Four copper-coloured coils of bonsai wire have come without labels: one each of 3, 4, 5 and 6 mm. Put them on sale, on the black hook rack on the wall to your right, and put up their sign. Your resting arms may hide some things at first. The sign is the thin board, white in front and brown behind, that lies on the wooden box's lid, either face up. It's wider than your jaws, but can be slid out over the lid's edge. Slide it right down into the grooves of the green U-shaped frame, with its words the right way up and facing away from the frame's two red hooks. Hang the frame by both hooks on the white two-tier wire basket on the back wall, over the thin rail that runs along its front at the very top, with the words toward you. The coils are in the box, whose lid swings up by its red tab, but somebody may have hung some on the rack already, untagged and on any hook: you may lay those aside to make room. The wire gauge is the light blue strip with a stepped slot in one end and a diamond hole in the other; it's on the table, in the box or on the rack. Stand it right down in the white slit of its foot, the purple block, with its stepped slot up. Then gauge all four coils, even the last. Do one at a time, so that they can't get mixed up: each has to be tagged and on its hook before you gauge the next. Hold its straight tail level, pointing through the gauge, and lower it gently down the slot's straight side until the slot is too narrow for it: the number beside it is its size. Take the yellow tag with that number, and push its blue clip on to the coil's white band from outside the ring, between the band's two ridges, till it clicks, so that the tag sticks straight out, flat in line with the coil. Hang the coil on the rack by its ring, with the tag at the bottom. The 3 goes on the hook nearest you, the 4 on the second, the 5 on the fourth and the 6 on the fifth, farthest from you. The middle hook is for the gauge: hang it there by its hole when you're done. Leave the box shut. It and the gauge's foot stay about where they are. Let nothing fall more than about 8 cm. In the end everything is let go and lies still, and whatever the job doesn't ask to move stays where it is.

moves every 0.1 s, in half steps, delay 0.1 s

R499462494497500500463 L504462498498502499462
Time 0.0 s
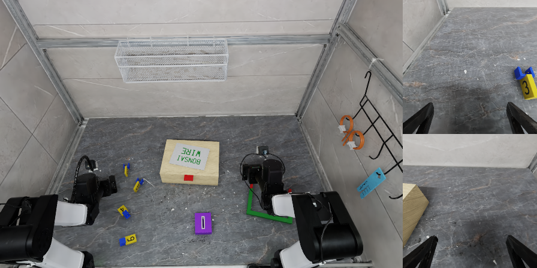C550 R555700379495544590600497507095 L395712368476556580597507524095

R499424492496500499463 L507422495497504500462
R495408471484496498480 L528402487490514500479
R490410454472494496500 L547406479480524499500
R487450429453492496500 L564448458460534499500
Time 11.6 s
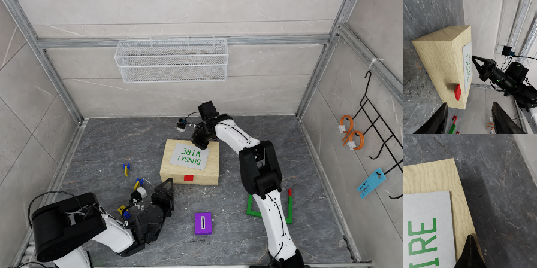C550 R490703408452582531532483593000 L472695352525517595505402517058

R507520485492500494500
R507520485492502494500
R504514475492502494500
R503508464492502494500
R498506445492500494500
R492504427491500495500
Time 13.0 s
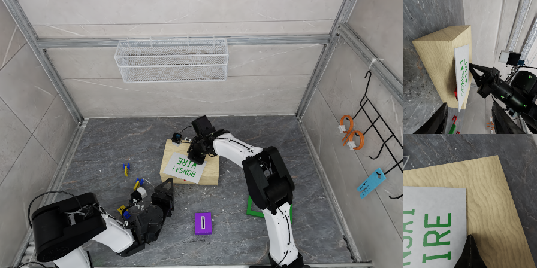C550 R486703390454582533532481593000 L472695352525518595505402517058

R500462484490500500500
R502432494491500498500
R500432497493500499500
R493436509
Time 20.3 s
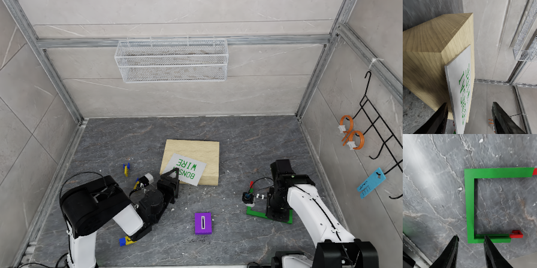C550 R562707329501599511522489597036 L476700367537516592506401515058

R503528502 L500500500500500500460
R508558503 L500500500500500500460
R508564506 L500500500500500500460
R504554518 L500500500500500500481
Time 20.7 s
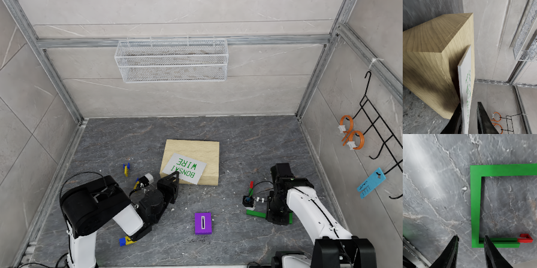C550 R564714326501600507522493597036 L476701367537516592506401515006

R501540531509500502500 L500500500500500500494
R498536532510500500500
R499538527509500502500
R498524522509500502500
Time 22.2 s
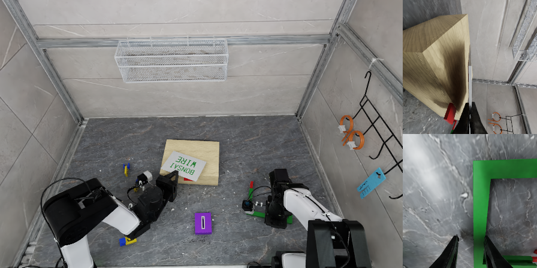C550 R564720328501600507522493597036 L475696366536518591508402517003

R497518520509500502500 L502456504
R498518522509500502500 L500458503
R497516520509500502500 L502458501
R497516520509500502500 L502462501
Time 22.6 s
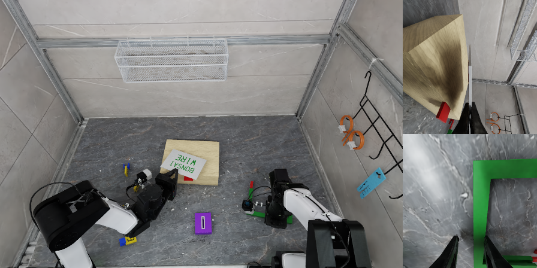C550 R564720328501600507522493597036 L475693366536519591508402517003

R498516522509500502500 L503464502505500497498
R497518520509500502500 L502470501505500497498
R497518520509500502500 L502472501505500497498
R498518522509500502500 L500470503507500495498
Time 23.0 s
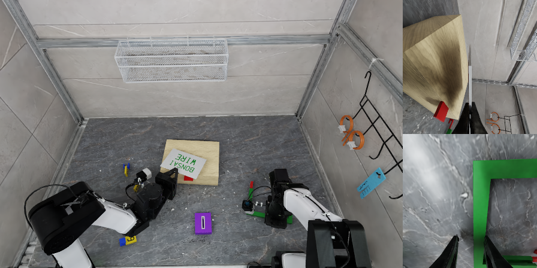C550 R564720328501600507522493597036 L475692366536519591508402517003

R498516522509500502500 L500470503507500495498
R497516520509500502500 L502472501507500495498
R498516522509500502500 L503480502
R498518522509500502500 L502490501
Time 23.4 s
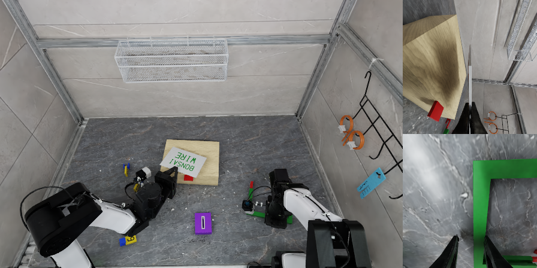C550 R564720328501600507522493597036 L476689366537517592507401515003

R497518520509500502500 L500496500
R497516520509500502500 L500498500
R498516522509500502500
R498516522509500502500
R497518520509500502500
R497504520509500502509
R497490520509500502509
R497494520509500502506
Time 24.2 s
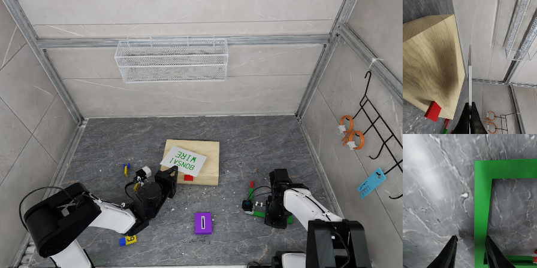C550 R564720328501600508522492597045 L476688366537516592507401515003

R498496516507500501500
R496502518507500501500
R496506515
R497512513
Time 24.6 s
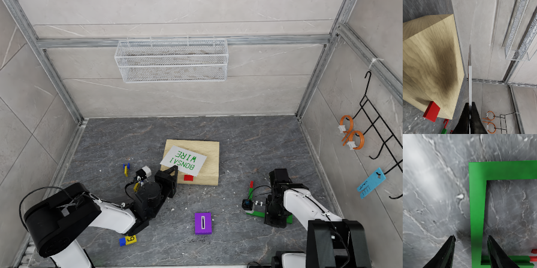C550 R564720329501599510522490597045 L476688367537516592506401514003

R497516510
R497512510
R497506510
R498502512
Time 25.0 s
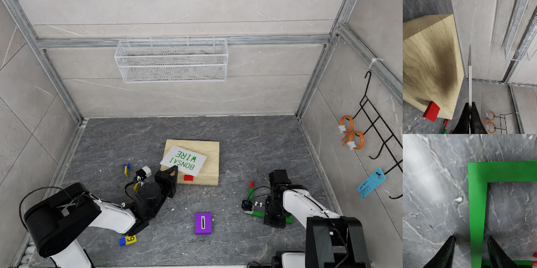C550 R564722330501599510522490597045 L476688367537515592506401514003

R498502509
R497502508
R497502508
R498502506
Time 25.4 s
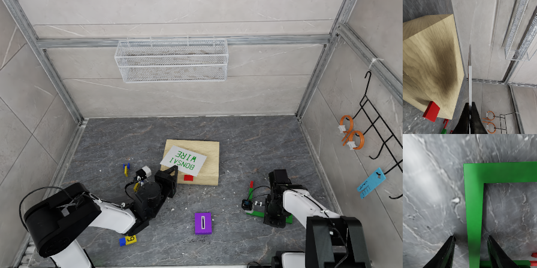C550 R564722330501599511522489597045 L476688367537515592506401514003

R499502504
hold
hold
hold
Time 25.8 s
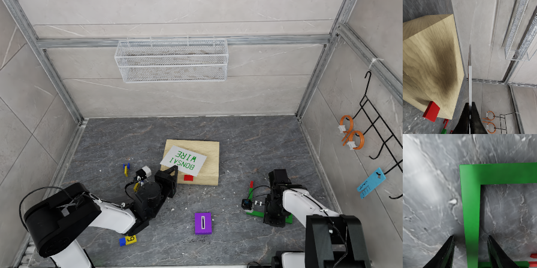C550 R564722331501599512522488597045 L476688367537515592506401514003

hold
hold
R498500499499500502460
R498500499499500502460
R498500499499500502476
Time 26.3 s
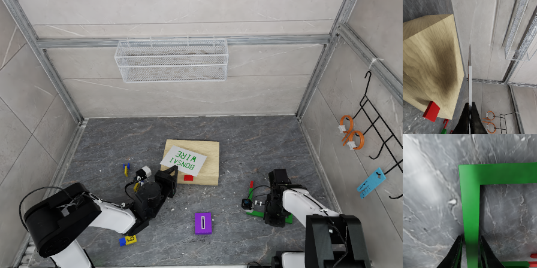C550 R564722331501599512522488597015 L476688367537515592506401514003

R498500496497500500487
R498500496497500500487
R498500496497500500487
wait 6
R500462497
R500424497
R500390500
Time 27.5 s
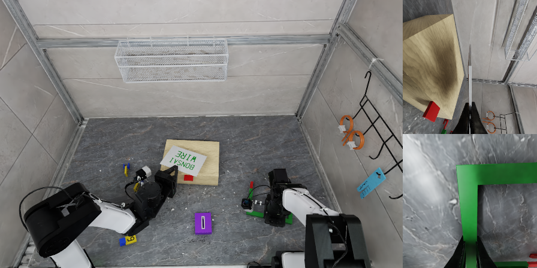C550 R564720329501600508523492597015 L476688367537515592506401514003

R501372508507498501490
R500408503
R502452494
R503484490
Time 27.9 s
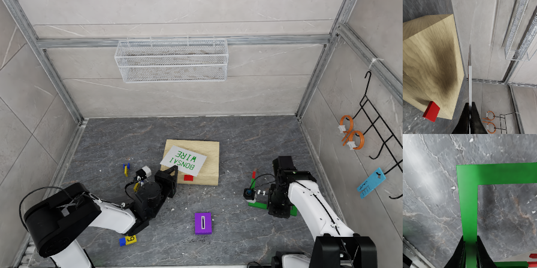C550 R564705331500599510523490597015 L476688367537515592506401514003

R503490500
R501488511508498499490
R502488517511498499490
R502488517511498499490
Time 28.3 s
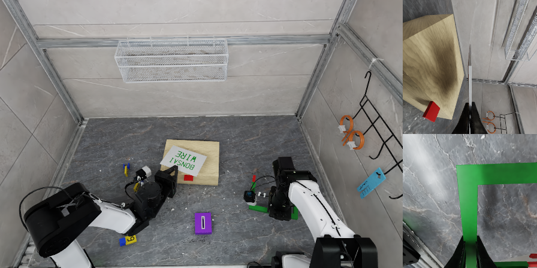C550 R563705329500600507523493597015 L476688367537515592506401514003

R503490515508498499490
R503492512507498498490
R501494511
R503496510
